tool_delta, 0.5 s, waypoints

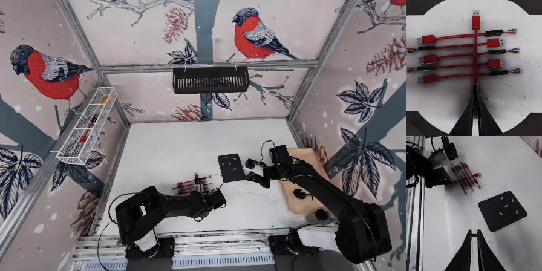R 203 750 359, -68 71 16, 23 0 97, 12. L -28 872 295, -9 87 48, 99 2 14, 7. Camera 891, -1 77 64, 100 1 0

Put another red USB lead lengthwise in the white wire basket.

R518495503490522459488 L535509456485500492493
